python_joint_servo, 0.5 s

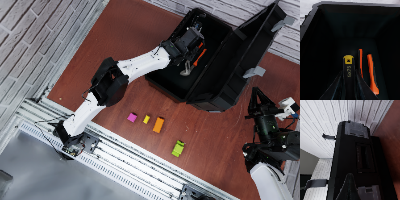R joints -6 90 38 52 -41 90, 434 -245 228, 83 56 -2, -2 0 -100, 0. L joints -29 146 125 -23 -15 -15, 599 27 62, 72 -10 -69, -12 -99 2, 25. Camera 143 3 754, 20 10 -97, 44 -90 -1
right.servo_j([-0.103, 1.577, 0.667, 0.906, -0.712, 1.577])
right.gripper.move(0.000)
left.servo_j([-0.508, 2.553, 2.180, -0.393, -0.265, -0.265])
left.gripper.move(0.025)

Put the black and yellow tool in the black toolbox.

left.servo_j([-0.486, 2.605, 2.131, -0.287, -0.242, -0.216])
left.gripper.move(0.000)
